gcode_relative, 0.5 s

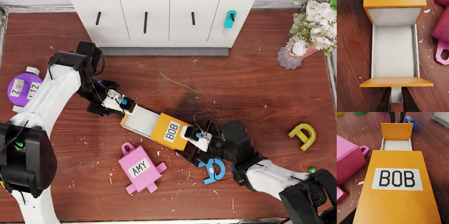R 284 -54 33, 34 81 -47, 92 -39 -1, 82. L 371 135 47, -24 -50 -83, -91 42 1, 15. Camera 159 2 859, 24 -1 -97, -2 -100 1

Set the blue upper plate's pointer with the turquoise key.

T1 G91 G1 X-4.1 Y-1.2 Z-4.0 A-0.5 B1.3 C0.2 S95.6
T2 G91 G1 X3.1 Y3.3 Z0.4 A-0.1 B-0.3 C0.1 S36.1
